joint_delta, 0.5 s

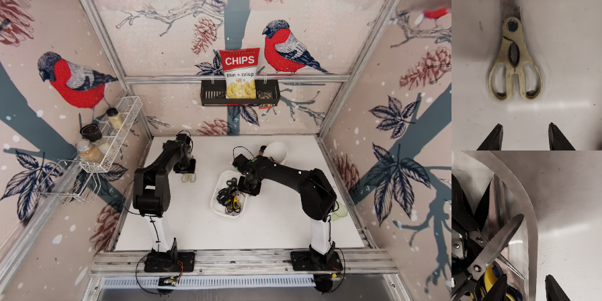R joints 44 114 88 -59 -2 60, 284 -33 61, 3 8 -100, -30 -95 -8, 34. L joints -5 108 86 -58 2 -3, 390 265 90, 16 -3 -99, -4 -100 2, 41. Camera -148 70 883, 65 0 -76, -1 -100 0

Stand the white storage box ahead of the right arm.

R500501492505500500466 L480464521464482462499
